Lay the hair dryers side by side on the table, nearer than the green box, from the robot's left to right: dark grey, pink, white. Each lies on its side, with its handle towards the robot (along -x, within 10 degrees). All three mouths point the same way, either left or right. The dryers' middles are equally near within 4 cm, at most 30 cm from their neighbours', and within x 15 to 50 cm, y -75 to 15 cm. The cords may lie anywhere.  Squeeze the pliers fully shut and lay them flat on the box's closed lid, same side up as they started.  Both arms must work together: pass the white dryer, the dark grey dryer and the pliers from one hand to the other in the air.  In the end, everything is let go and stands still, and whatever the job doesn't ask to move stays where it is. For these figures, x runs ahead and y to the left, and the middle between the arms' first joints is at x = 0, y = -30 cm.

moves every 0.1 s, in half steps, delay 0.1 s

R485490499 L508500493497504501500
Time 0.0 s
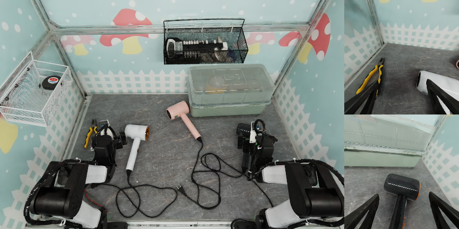C552 R594701383517535592598481489093 L429697385480531593598500521094

R467480500 L516500485494506499500
R444468502499498502471 L531502473489512499472
R432456507499498502471 L543500461487516500472
R437454512499500502484 L547504458483518499484
R435470515494496504500 L553512450478520500500
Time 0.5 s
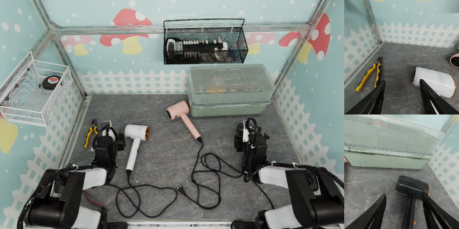C552 R583697384511535593598481495064 L433696382485534593599501516066

R435488520487490505500 L559520442471524500500
R437498521484486506500 L559524437471524501500
R432502527481480507500 L558530435469524501500
R423514527478474509500 L557536432466524501500
R421518526478472509500 L553536435466522501500
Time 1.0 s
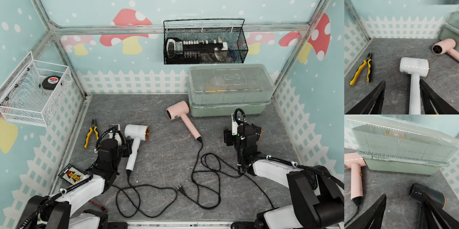C552 R569693388501540591598483506064 L444695373499544590600502500065

R415516526478470509500 L545534444471518501500
R410514526478468509500 L539530452473516500500
R413512525478468509500 L533524463480512499500
R410512526480468510500 L525514475487508498500
R409514523478466509500 L518506486493506497500
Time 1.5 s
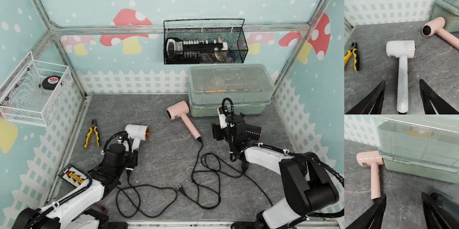C552 R554694395483550585596490526064 L453702363509559581599502487065

R412516522478468509500 L511502492
R418522518481472507500 L506498496
R430526513484478506500 L505496498
R440532509488482503500 L505496498
R451526510490486502500 L505496498
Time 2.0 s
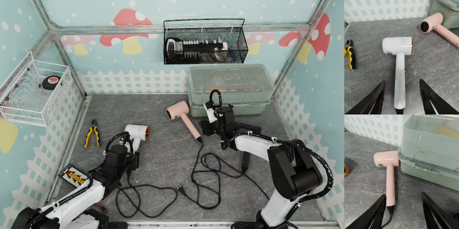C552 R539697400467557575591498542064 L455703361511560579599501486065

R459516511494490504500 L503496499
R471506510496492503500 L503496499
R474506508498494504500 L500496500
R477508507 L500496500
R477512507
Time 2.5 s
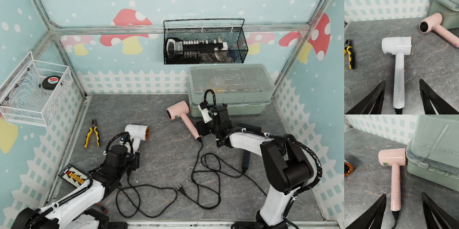C552 R534701401463560571589500547064 L455703361511560579599500485065

R475510510
R476504513
R476500517
R480494515
R484492515
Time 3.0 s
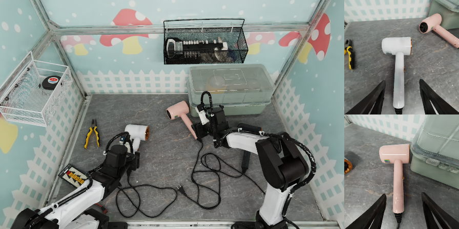C552 R532705401462561569588501548064 L455702361512560579599500485065

R489490513
R489490513
R489490513
R489492513
R491492509
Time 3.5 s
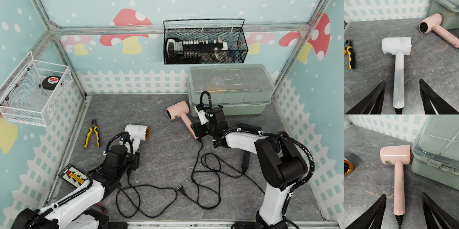C552 R531704402461561570588501548064 L455702361512560579599500485065

R495496506
hold
hold
hold
hold
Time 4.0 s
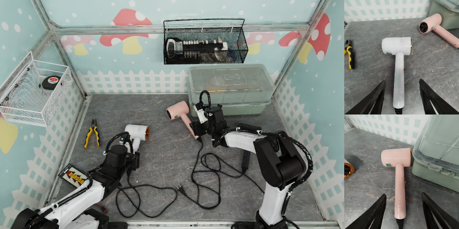C552 R530704403461559570588501548064 L455702361512560579599500485065

hold
R496518505 L499516506
R489536510498498499500 L497532510
R483562516 L497562516
R479576521500496500500 L493582519
R480564519 L492570521
R483550516 L497548525512500499500
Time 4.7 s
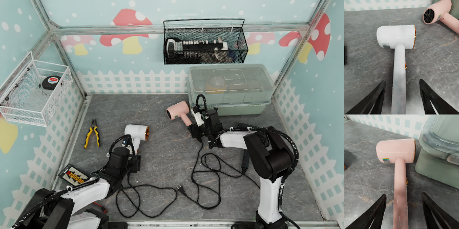C552 R528715405461562568587501549064 L454715361510565575599501486065

R489534515505498503500 L503530530517502497500
R491522514507498503500 L503520526517502497500
R496518509505498503500 L501512516514502498500
R498508504504500500460 L500494513514502498460
R499502502503500499460 L499490511512500499460
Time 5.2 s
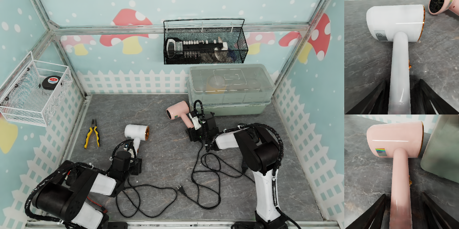C552 R526723407460561569587501549055 L455723364511563577599500486056

R500500500502500501460 L497496505506500501460
R501500498502498501468 L498500504504500500469
R501500498502498501468 L498500504504500500469
R501500498501500498468 L498498504504500500469
R503490490 L499486497
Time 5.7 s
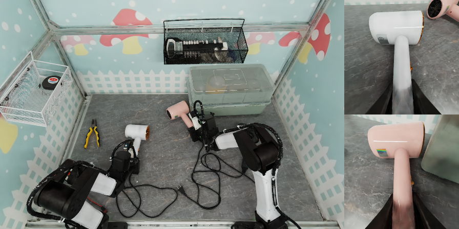C552 R525723407460560569587501550031 L455722365512561578599500486032

R500478482 L499474493
R499464455 L506452483503502504490
R498452430 L514430476504504506490
R497448432 L517430484508504506490
R493448435504502502490 L526426479510506511490
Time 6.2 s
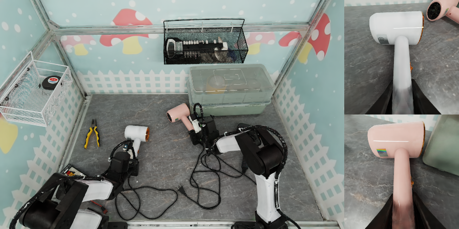C552 R526722400461562568587501549031 L455718361512563577599501484032

R492446438507508503490 L528428474510506516490
R494444437511512505490 L532422471511506519490
R493444446513518506490 L536410475516506521490
R492446456512526508490 L539408474520506523490
R494446466514532509490 L539414470521506526490
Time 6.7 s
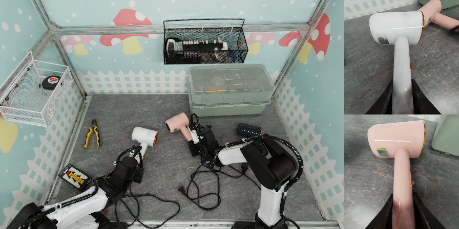C552 R524721383465566567589500547031 L465709350515563576594514470032

R495448464514544509490 L536416466521504526490
R497448465516552508490 L531416468521500526490
R501450479516548508490 L517424484521494517490
R508452479515552510490 L506428496520490509490
R513454482515554510490 L499438502520488505490
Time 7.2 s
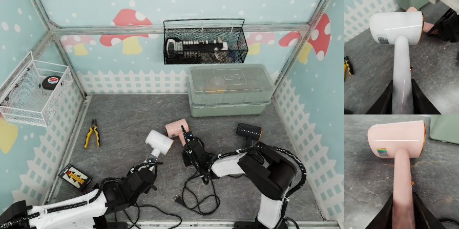C552 R519721372477566572595498532031 L474702341516563576585530458032

R517454488514550507490 L497442507519486502490
R512462493515542505490 L500444509517488497490
R513468500515538505490 L499446517516486494490
R513474504515534505490 L498448519515486492490
R511474510515528505490 L499450520516486490490
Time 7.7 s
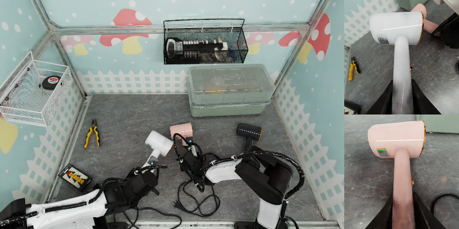C552 R519721366492565576599499511031 L473701339511562577583536458032

R511478514514522502490 L502450519516488490490
R514482518513518500490 L502454519516488490490
R512486517513514500490 L500466513512492493490
R512490517512512499490 L498480508509494495490
R511492514512512499490 L498490504504498497490
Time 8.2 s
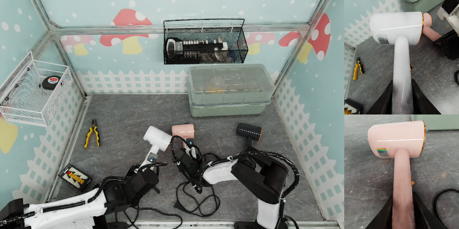C552 R519722366495563577600501506031 L473696341509558581586536465032

R512494512510510498490 L502494501
R513492511508510497490 L504498502
R514490509508508497490
R512490508506508496490
R513490506506508496490
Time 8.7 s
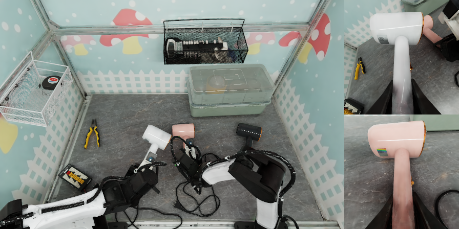C552 R519723367495562578600501505031 L473695341509556582587536466032

R513490506506508496490
R513490506506508496490
R510490507505506498490
R508488506505504498490
R504490506 L504502497
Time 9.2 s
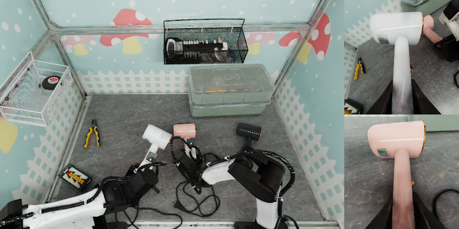C552 R520723367498561579600500503031 L473694341509556582587535466032

R502490505
R500490504
R498492504
R498492504
R496492503
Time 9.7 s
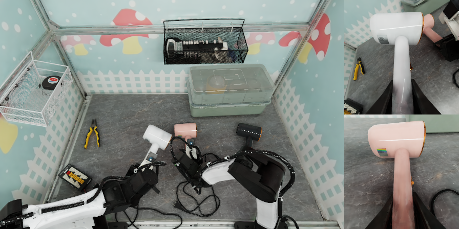C552 R521723367499560580600499502031 L474694341510556582587535465032

R496492503
R496494503
R496494503
R496494503
R496494503
R497494501
R497496501
R498496499
R498496499
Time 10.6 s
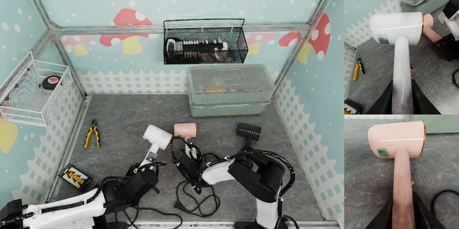C552 R520722367499560580600500502031 L474694341510556582587535465032

hold
hold
hold
hold
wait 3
R502502501500500500533
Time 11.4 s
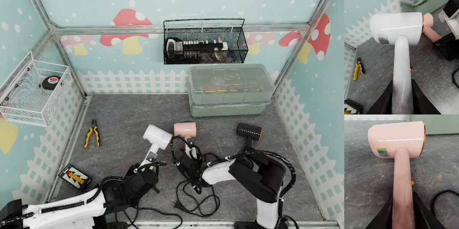C552 R520722368499560580600500502031 L474694341510556582587535465032

R502502501500500500533
R501504498498500499529
R503522488492498494500
R507532486488496492500
R508532488488498492500
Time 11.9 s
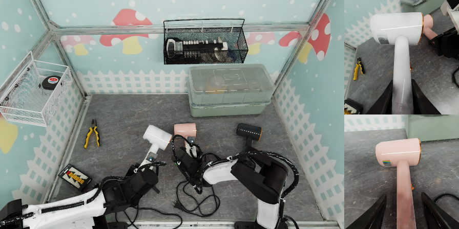C552 R520718369498555583600504500063 L474694341510557582587535465032

R506530487488498492500
R503512488490496493500
R502492492491496496500
R500446496492494498529
R497404501492490503529
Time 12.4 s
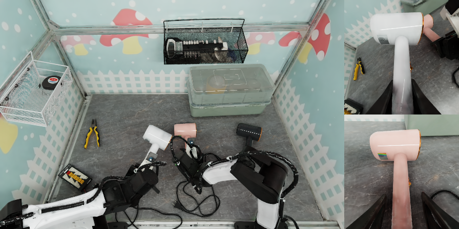C552 R521720367500560580600498501070 L474694341510557582587535465032

R499366502488480503515
R508358502479470501500
R515378496470460492500
R513400486464452487500
R492430480465444481500
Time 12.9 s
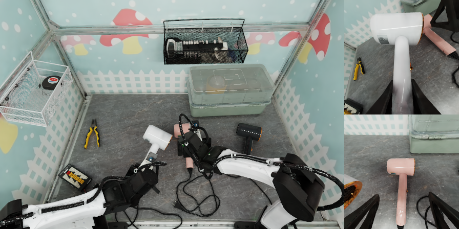C552 R522694370488565575599503513092 L474694341510557582587535465032

R475450475467440480500
R457468475471438482500
R446476479477436483500
R441486485479436483500
R439488489481436484500
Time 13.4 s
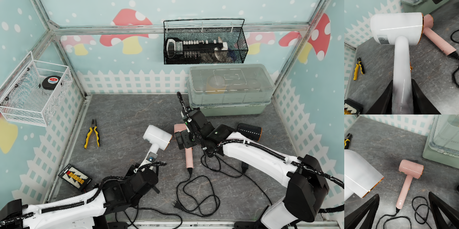C552 R515681370473576559590499543092 L474695341510557582587535465032

R438482490483436485500
R438476490484438488500
R439474489485438489500
R442476488484438488500
R442480486484438488500
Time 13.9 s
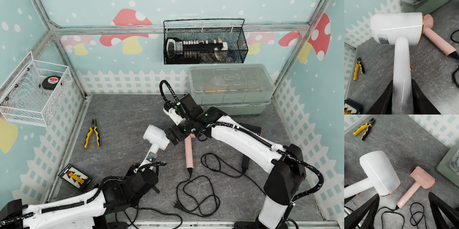C552 R503675372462583541570496572092 L474695341510557582587535465032

R445486485484440488500
R466496479485454490500
R472506475485464490500
R476510475486472491500
R469506481489476495500
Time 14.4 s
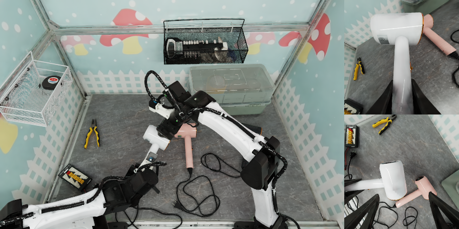C552 R493671373458587526548497588092 L474695341510557582587535465032

R472508484490480497500
R476508482490482497500
R476508482492484498500
R476510482494488499500
R476512482493490501500
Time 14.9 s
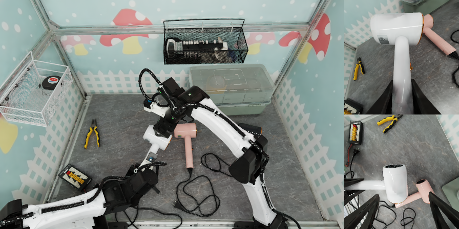C552 R490671373458588521541498591092 L474695341510557582587535465032

R473512483493490501500
R475508488495492502500
R479506488495492502500
R486506487495494502500
R488504488496494503500
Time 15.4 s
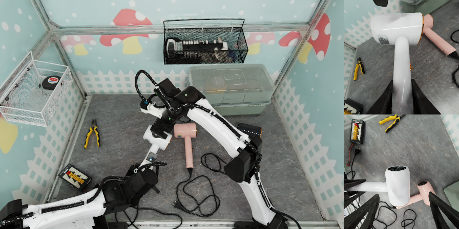C552 R487672373459589519540499592092 L474695341510557582587535465032

R488504488496494503500
R488506488496494503500
R489506490496494503500
R492506494
R496504498
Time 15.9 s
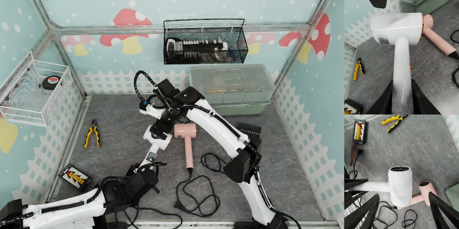C552 R486672371457589517538500593092 L474695341510557582587535465032

R497504501
R499506502
R499504502
R499504502
hold
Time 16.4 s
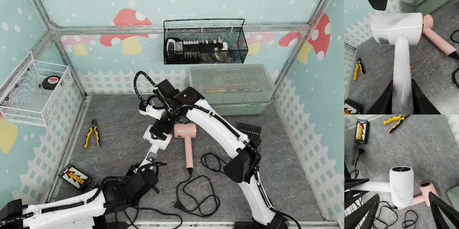C552 R486672371457589516537501593092 L474695341510557582587535465032

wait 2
R491512505
R483522507499498502500
R471542510
R465552512497496501500
R464552510
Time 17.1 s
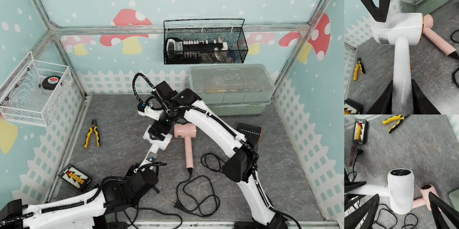C552 R483677372457589515536502593092 L474695341510557582587535465032

R472532507
R479520508
R482512505502498505500
R484516506
R485518504
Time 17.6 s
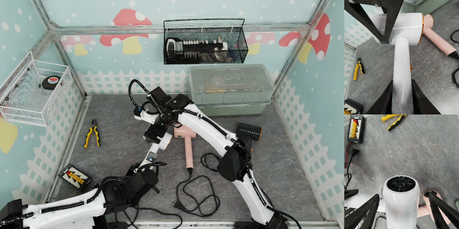C552 R479684374456589514535502594092 L474695341510557582587535465032

R486518502
R487518500
R491512500
R490510502
R490512502
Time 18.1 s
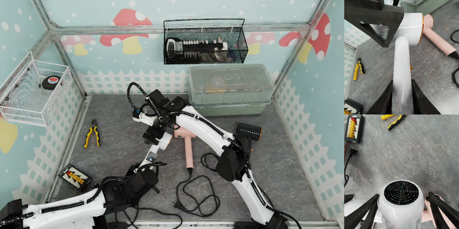C552 R477688374456589514534502594092 L474695341510557582587535465032

R493510501
R494506499
R496504498
hold
hold
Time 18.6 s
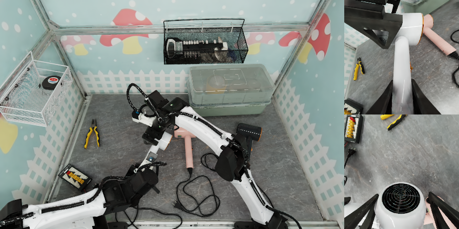C552 R476689375456589514534502594092 L474695341510557582587535465032

hold
R499500497500502500460
R499500497500500500460
R500500500500502500460
R503498504503502499460
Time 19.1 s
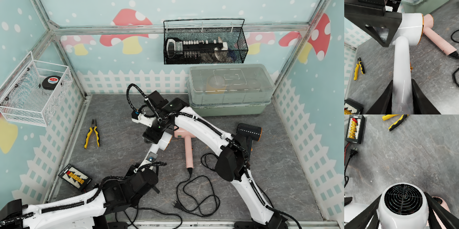C552 R475689374455588513533503594071 L473695341510557582587535465032

R503498504503502499460
R503498504503502499460
R504496502
R504496502
R504496502 L502498501501500498534
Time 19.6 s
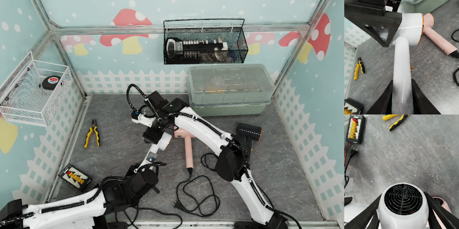C552 R475690374454588512533504594071 L473695341509557582587535465032

R505492503 L504496502502500496534
R504490502 L502496501501500498529
R496480500 L495514493496502505500
R492478498499498506490 L488526488492502512500
R492478498499498506490 L488526488492502512500
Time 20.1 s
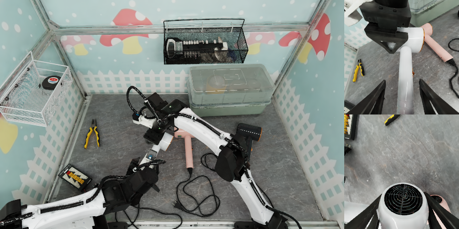C552 R477692375458590515535501594071 L475691343511553584589532468064

R492478498499498506490 L487514485492502512500
R492486498499498506490 L489498481493502510500
R510498498497494501490 L487466476494502504500
R527504500497492496490 L488432474
R556510504498486490490 L476424482493500492500
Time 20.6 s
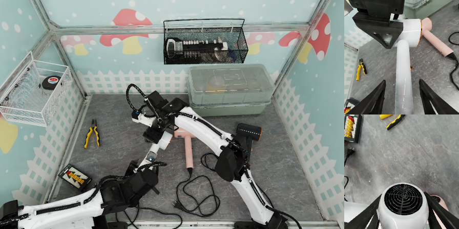C552 R476689374456589514534501594071 L474689340511555583587535465064

R582514506498480486490 L464436487486500491500
R591504510499480484490 L459464489483502494500
R596492513502476486490 L457486497477506493500
R594484507504472487490 L461498503474512490500
R598490498501470483490 L463498509472516484500
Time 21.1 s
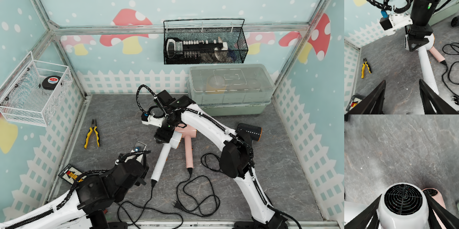C552 R489695377464593508526502597071 L466676340514557581591525467064

R580492494500474487490 L486496502478520485500
R582498495498474486490 L501494498479526483500
R589502494497472483490 L505496498482528482500
R603504494498470481490 L493494505481524480500
R590498492499474484490 L502494501485522484500
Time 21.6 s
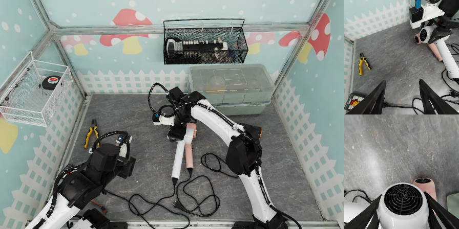C552 R502696380470595504513500599071 L457674344520564574593512465064

R593498491498474481490 L512492497487524485500
R594498494499474479490 L520494494491524487500
R606504495498472477490 L512494497491520487500
R591504490497476479490 L510494498494516490500
R599506496496480480490 L515494496495514491500
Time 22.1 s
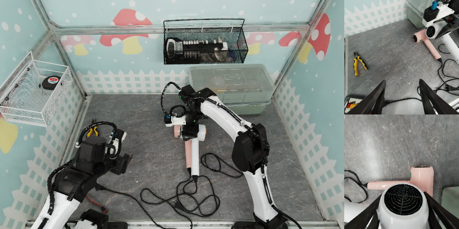C552 R516698382477597501501499600071 L454674345528567568591504459064

R599506501498480481490 L518494495498512495500
R604506501495480482490 L515494496498510495500
R609508512497484483490 L512494497500508496500
R609510519496488485490 L512494499500506496500
R593514514495490487490 L509494500
